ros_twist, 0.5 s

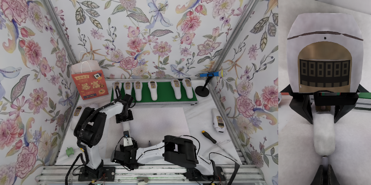R 195 139 19, 87 14 -47, 17 -98 3, 9. L 330 168 23, 16 1 -99, 24 -97 3, 66. Camera -136 62 875, 64 1 -76, 0 -100 -1

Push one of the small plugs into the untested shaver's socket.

right_twist: {linear: {x: -0.058, y: 0.015, z: -0.024}, angular: {x: -0.07, y: 0.12, z: 0.17}}
right_gripper: {position: 0.000}
left_twist: {linear: {x: 0.044, y: -0.002, z: 0.018}, angular: {x: -0.01, y: -0.12, z: 0.01}}
left_gripper: {position: 0.034}
